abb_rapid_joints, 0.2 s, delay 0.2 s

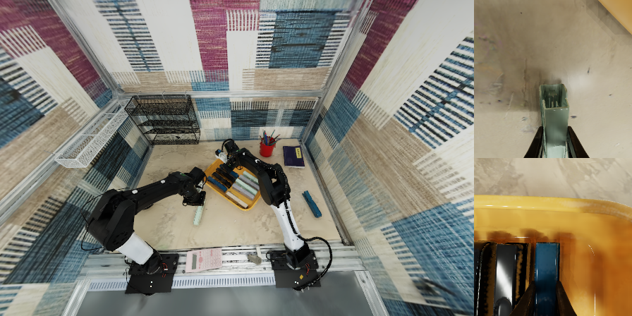R joints 29 136 112 -39 -12 -19, 479 1 40, 28 40 -87, 78 -63 -3, 20. L joints -30 98 62 -50 7 -22, 253 135 39, -2 -13 -99, -14 -98 14, 22. Camera -49 -65 794, 63 0 -78, -2 -100 -1
T_ROB_R: MoveAbsJ [29.4,135.9,112.1,-38.7,-11.7,-19.1], vmax, fine, tool0;
T_ROB_R: g_MoveTo 20.1;
T_ROB_L: MoveAbsJ [-30.2,98.2,62.0,-50.3,7.2,-22.1], vmax, fine, tool0;
T_ROB_L: g_MoveTo 21.9;

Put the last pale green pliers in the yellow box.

T_ROB_R: MoveAbsJ [29.5,135.1,112.8,-40.1,-11.7,-19.0], vmax, fine, tool0;
T_ROB_R: g_MoveTo 35.1;
T_ROB_L: MoveAbsJ [-30.3,98.2,61.9,-50.2,7.2,-22.2], vmax, fine, tool0;
T_ROB_L: g_MoveTo 0.0;
